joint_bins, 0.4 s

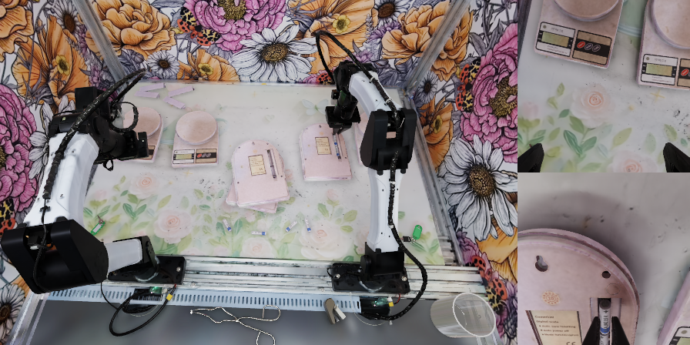R joints 6 139 125 -76 0 2, 469 -249 63, 0 0 -100, 7 -100 0, 10. L joints 12 69 64 -60 0 1, 266 362 194, 40 8 -91, 21 -98 0, 93. Camera -167 -12 842, 51 2 -86, 4 -100 0

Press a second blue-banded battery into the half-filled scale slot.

128 130 115 139 128 127 8 128 128 128 128 128 128 255
